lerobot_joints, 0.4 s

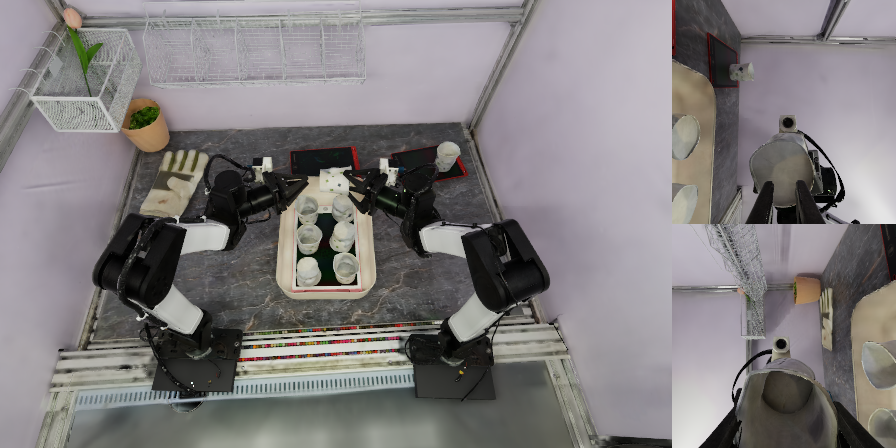R joints 23 93 38 52 -38 89, 354 -43 212, 49 87 -5, -4 -3 -100, 61. L joints -19 90 34 53 40 -88, 352 69 211, 51 -86 -4, 4 -3 100, 13. Camera -171 -7 916, 50 -1 -87, 2 -100 2
{"right_j1.pos": 23.1, "right_j2.pos": 93.2, "right_j3.pos": 38.0, "right_j4.pos": 52.1, "right_j5.pos": -38.2, "right_j6.pos": 89.1, "right_grip.pos": 66, "left_j1.pos": -19.0, "left_j2.pos": 90.0, "left_j3.pos": 33.6, "left_j4.pos": 53.4, "left_j5.pos": 39.6, "left_j6.pos": -88.4, "left_grip.pos": 14}

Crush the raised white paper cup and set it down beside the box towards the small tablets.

{"right_j1.pos": 23.8, "right_j2.pos": 93.1, "right_j3.pos": 36.3, "right_j4.pos": 56.0, "right_j5.pos": -36.6, "right_j6.pos": 90.9, "right_grip.pos": 62, "left_j1.pos": -19.3, "left_j2.pos": 90.2, "left_j3.pos": 33.4, "left_j4.pos": 55.5, "left_j5.pos": 39.5, "left_j6.pos": -89.2, "left_grip.pos": 13}
